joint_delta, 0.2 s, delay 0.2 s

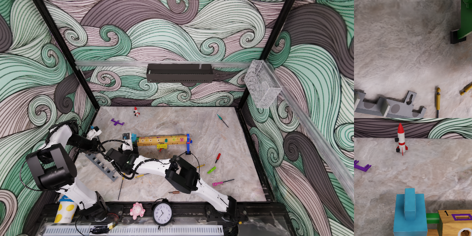R joints 71 141 115 -18 60 40, 333 197 138, 94 5 -33, 5 -100 0, 41. L joints 28 99 75 -74 28 32, 284 362 127, 11 -47 -88, -7 -88 46, 36. Camera -134 -53 896, 65 -1 -76, 0 -100 1

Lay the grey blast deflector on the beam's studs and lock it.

R500507505497496498499 L468472461547350637495
